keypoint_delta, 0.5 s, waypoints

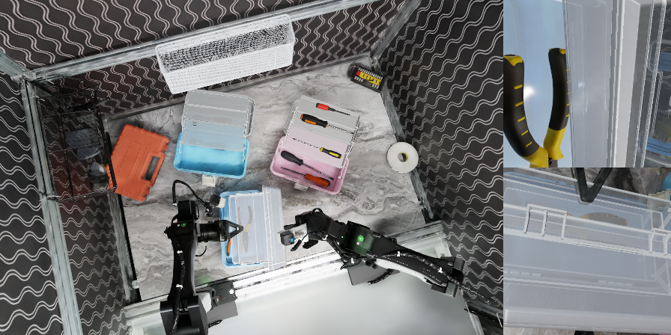R 114 1041 -10, -71 70 7, -13 -23 96, 0. L -46 1104 -16, 88 47 9, 47 -88 3, 18. Camera 1246, 0 98 17, 100 0 0

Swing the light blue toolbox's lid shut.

R500499500497497500497496500 L501498499498504500502496499
